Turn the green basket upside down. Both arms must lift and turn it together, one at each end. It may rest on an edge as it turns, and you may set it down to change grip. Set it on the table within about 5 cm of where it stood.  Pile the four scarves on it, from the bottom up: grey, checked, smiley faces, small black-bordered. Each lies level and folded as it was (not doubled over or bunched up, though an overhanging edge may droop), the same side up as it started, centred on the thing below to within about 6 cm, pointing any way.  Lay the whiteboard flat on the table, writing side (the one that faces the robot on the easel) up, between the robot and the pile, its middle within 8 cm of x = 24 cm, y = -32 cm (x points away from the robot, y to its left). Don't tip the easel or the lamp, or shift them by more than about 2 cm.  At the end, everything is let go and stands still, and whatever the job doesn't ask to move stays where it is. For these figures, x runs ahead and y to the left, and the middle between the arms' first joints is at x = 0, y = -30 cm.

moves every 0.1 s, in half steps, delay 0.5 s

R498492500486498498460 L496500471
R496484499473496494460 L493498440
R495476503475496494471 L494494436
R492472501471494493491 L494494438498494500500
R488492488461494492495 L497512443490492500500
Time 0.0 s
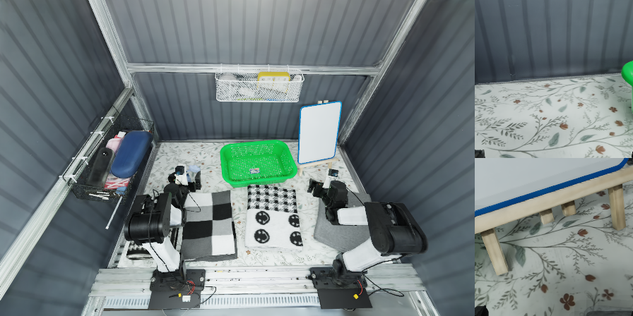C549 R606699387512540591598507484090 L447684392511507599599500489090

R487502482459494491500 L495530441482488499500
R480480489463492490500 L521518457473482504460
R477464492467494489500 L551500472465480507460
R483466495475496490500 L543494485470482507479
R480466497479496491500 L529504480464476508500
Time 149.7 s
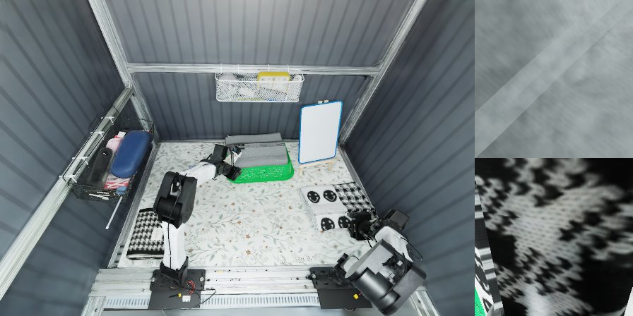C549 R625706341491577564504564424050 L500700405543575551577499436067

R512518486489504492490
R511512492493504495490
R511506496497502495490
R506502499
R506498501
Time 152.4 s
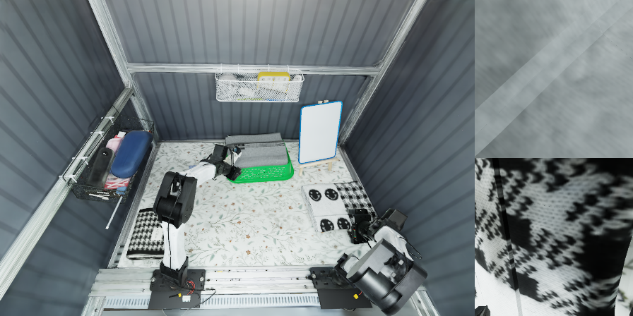C549 R626708341496580560505561421088 L500700405543575550577499436067

R487428490502488488500
R468436523503478478500
R434460544503464478500
R432474546501462480500
R445486550502466476491
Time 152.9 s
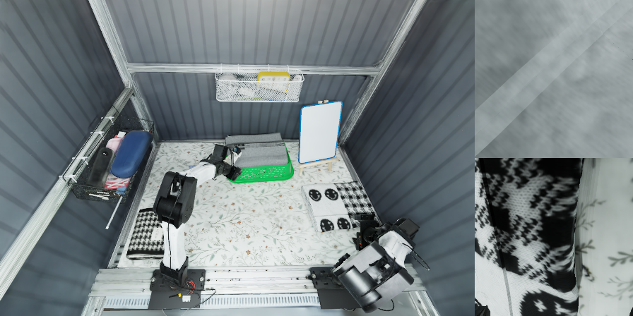C549 R629702331499580560504560420088 L500700405543575550577499436067

R459492556504470472491
R467496566507472469482
R475500569510474465482
R478500575510476463482
R482500578512476461482
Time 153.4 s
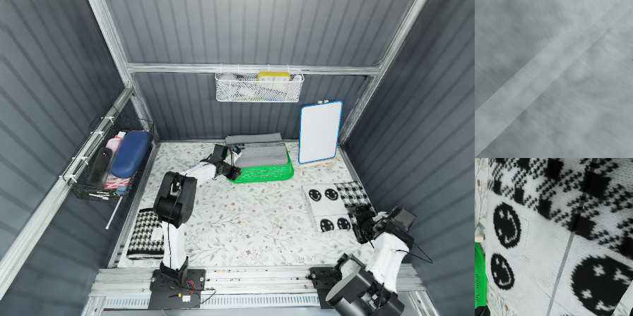C549 R620692339497575566531564429086 L500700405543575551577499436067

R479498582514474460482
R477496581517474458482
R471494580517470456482
R471490582519468456482
R470484584521468455482
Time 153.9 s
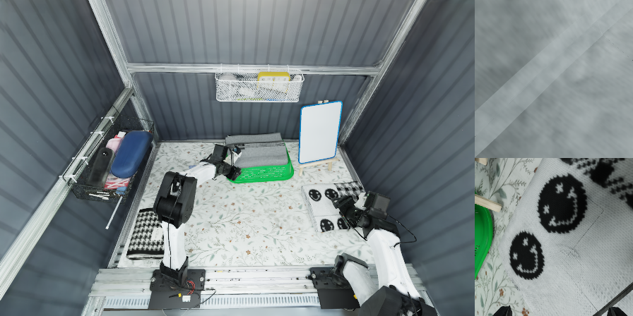C549 R609691352492572569560559446056 L500700405543575551577499436067

R468476588523466455484
R465468594525464455487
R463466593525464455491
R463468593525464455500
R459472591523462455500
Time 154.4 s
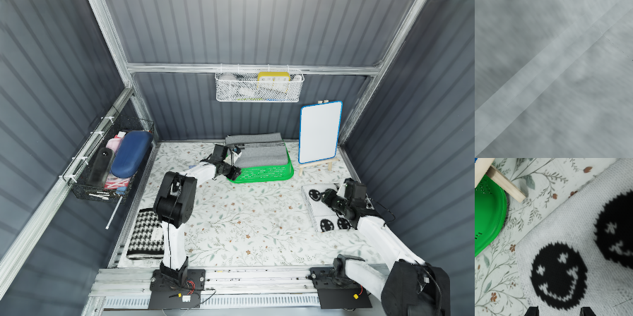C549 R600695366489570571583546467018 L500700405543575551577499436067

R475476567517474466500
R476478559517476468500
R479482553517478470500
R475486557515478470500
R481488544510484477500
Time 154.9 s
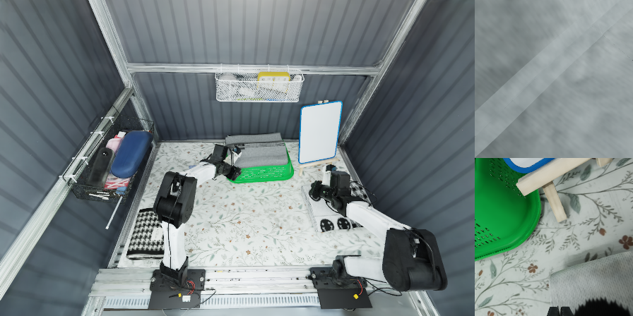C549 R590694381485564575596528495000 L500700405543575551577499436067

R484488540509486481500
R486488536509488483500
R486492534509488483500
R485496530506490485500
R487494528506492487500
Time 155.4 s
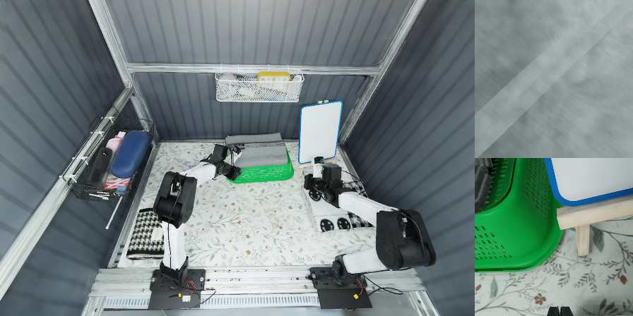C549 R586692390483561577598515510000 L500700405543575551577499436067

R487492530506492489500
R487492528506492489500
R488494526506492489500
R491496521504494490500
R493496517503498492500
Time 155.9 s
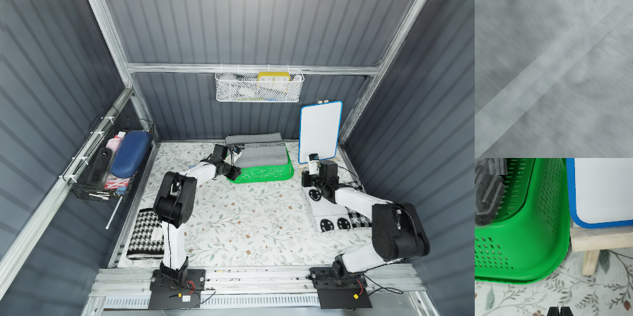C549 R584692394482560578598507518000 L500700405543575551577499436067

R496496514503500494500
R496496512
R496496512
R496498512
R498498510
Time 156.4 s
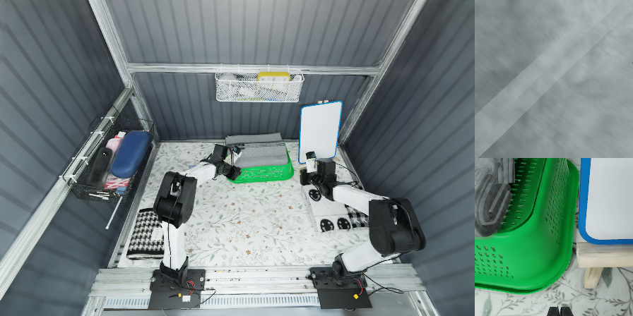C549 R582692397481559579598503522000 L500700405543575551577499436067

R501500506
hold
hold
hold
hold
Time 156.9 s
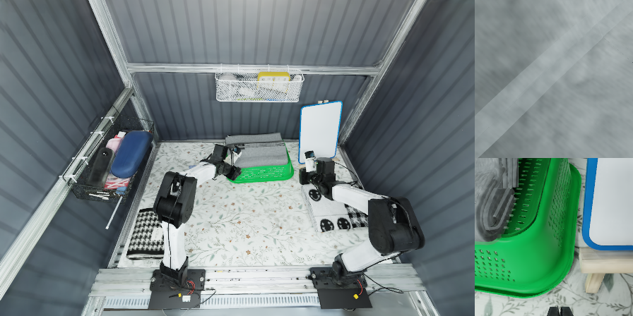C549 R581691398481558579597502523000 L500700405543575551577499436067

hold
R496504512496498499500 L500500500500500500523
R494510523494500499500 L502498500502500498523
R491514541490500498500 L502498500502502498512
R489522547486500498500 L504498499505502497500
R488524551486500498500 L505500497505502497500
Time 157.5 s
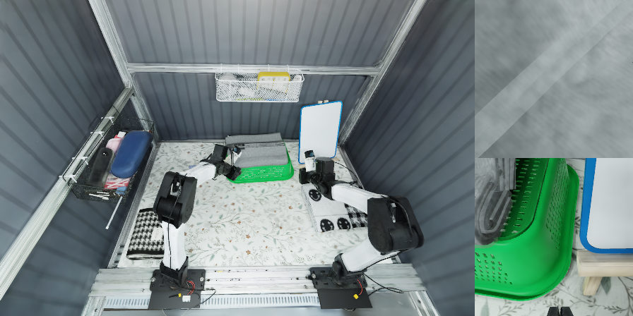C549 R582691398482558579598500522000 L500700405543575551577499436067

R491524545488500498500 L503502494505502497500
R494522525490500498500 L505500497
R497526518490500498500 L505498497
R496526514490500498500 L507498495
R496524514492500501500 L507500493
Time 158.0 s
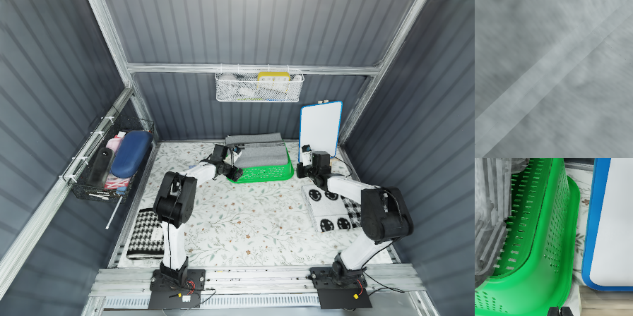C549 R580691408482559579597500523000 L500699405543574551577499436090

R494524509492500501500 L509500495
R493522507492502501500 L511500498
R493518505492502501500 L508500499
R490516498494502501500 L512500500
R489516492492502501500 L516500501
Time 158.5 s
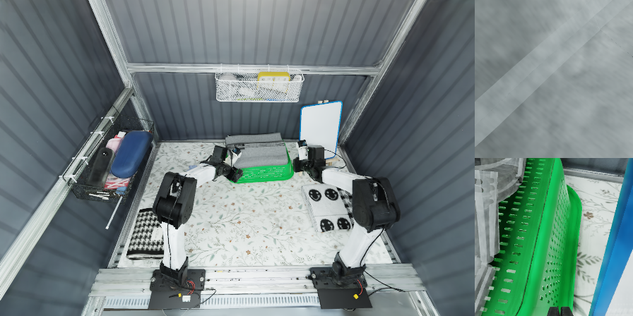C549 R578693416482560578597500523000 L500700405544573552577500436090

R487518490492502501500 L518500501
R487516490492502501500 L518498503
R493516491492502501500 L515498504
R497516491491502503500 L515498504
R497516491491502503500 L514498504
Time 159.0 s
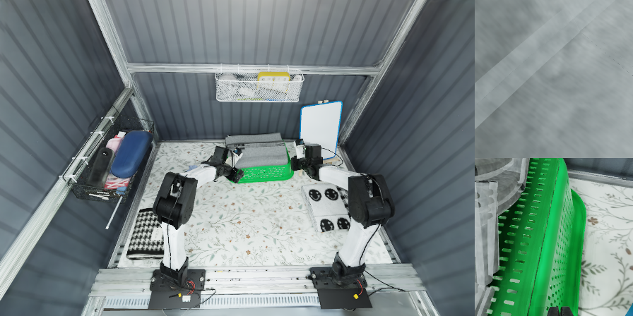C549 R576694419482560578597499523000 L502700404544573552576500435090

R498516489491502503500 L514498504
R498516489491502503500 L514498504
R498518489491502503500 L514498504
R497516491493500503500 L514500502
R497514491493500503500 L512502502
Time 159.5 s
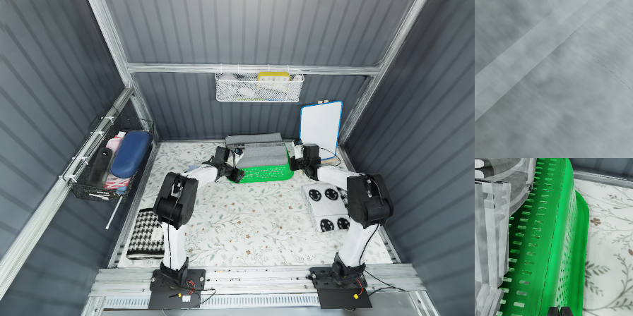C549 R575694419483560578597498523000 L502700404543573553577500436090

R495512493495498503500 L510502502
R495510493 L510502502
R495510493 L510502502
R495508493 L508504499
R495508495 L508504499
R495508495 L509504497
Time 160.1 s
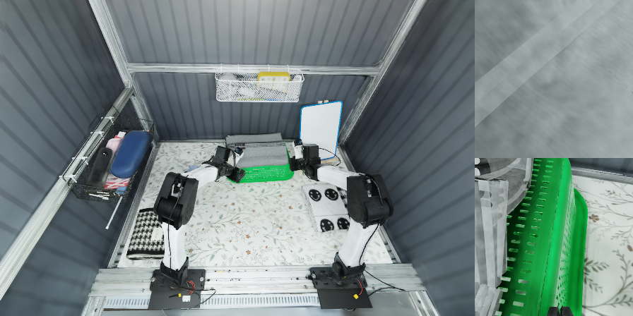C549 R576695418484562577598499521000 L503699404543573553578500437090

R495508495 L509504497
R493506495 L507504497
R493506495 L507504497
R493506495 L507502495
R493506495 L505502495
R493506495 L505502495
